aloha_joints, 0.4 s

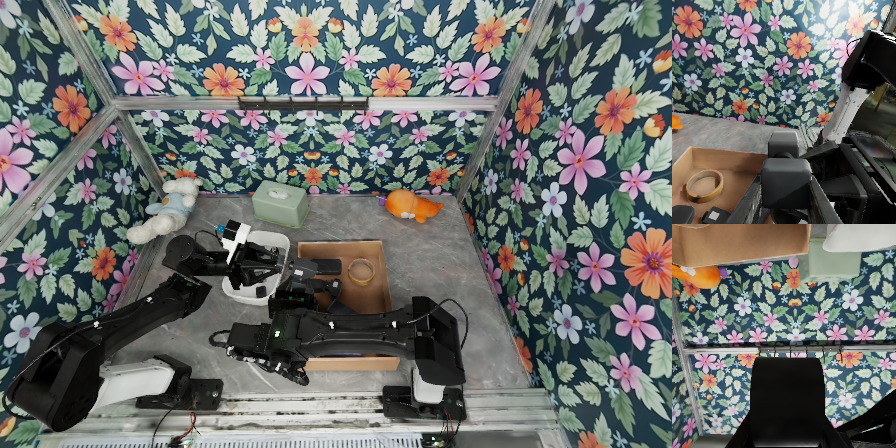R joints 86 98 80 -63 78 -95, 193 5 253, 97 -5 -22, 7 100 6, 35. L joints -22 68 32 52 70 -25, 206 56 299, -3 -100 9, -98 5 19, 32. Camera -157 -83 882, 64 1 -77, 3 -100 1
[-0.377, 1.191, 0.550, 0.903, 1.224, -0.440, 0.34, 1.495, 1.708, 1.393, -1.107, 1.355, -1.658, 0.38]

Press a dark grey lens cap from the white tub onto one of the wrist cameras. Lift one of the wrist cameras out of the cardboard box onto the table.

[-0.384, 1.156, 0.706, 0.397, 1.253, -0.169, 0.00, 1.494, 1.713, 1.395, -1.116, 1.350, -1.654, 0.00]
